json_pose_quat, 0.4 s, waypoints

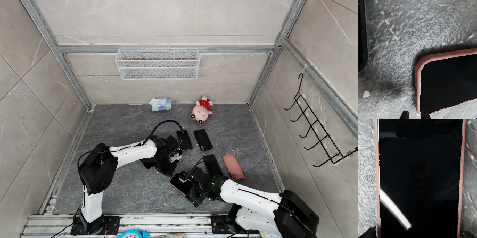R 135 -136 26, 21 27 -94, 78 -62 0, 73. L 215 -14 36, -22 -24 -95, -57 -75 32, 13. Camera -117 -57 888, 64 -1 -77, -1 -100 0
{"right": {"position": [0.135, -0.136, 0.026], "rotation": [0.077, -0.887, -0.427, -0.155], "gripper": 0.073}, "left": {"position": [0.215, -0.014, 0.036], "rotation": [0.151, 0.933, -0.319, -0.067], "gripper": 0.013}}

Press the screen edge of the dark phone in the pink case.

{"right": {"position": [0.119, -0.155, 0.010], "rotation": [0.054, -0.894, -0.430, -0.111]}, "left": {"position": [0.218, -0.008, 0.034], "rotation": [0.216, 0.921, -0.312, -0.091], "gripper": 0.012}}
